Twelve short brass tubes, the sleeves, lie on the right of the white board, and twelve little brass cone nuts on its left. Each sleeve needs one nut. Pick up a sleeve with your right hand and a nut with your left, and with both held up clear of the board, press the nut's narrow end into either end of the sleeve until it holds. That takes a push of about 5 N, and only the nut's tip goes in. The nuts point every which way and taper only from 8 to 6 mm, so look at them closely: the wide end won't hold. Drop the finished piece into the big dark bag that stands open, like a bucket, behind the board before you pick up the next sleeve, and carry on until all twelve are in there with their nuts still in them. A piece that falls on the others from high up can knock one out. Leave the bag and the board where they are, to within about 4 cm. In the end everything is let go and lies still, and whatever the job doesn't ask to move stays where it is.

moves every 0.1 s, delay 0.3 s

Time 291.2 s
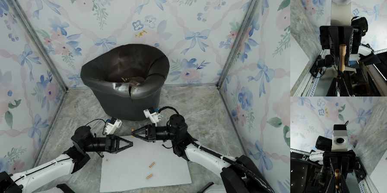C548 R480653336400501499501597526007 L479659323600501499500404472005

hold
hold
hold
R500501498
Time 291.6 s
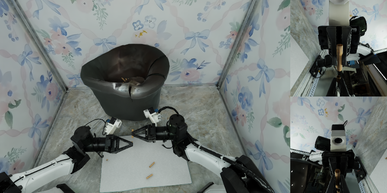C548 R480654336400502499501597526007 L479658323600500498500404472005

R499502496
R499502497
R500503498
R501504499
R501504500
R501503500
R501503500
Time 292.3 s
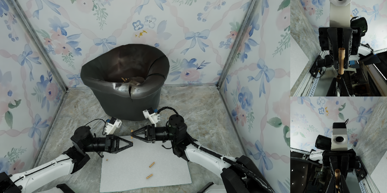C548 R480653335400502497501597526007 L479658323600501499500404472005

R501504500
R501503500
R501503500
R501502500
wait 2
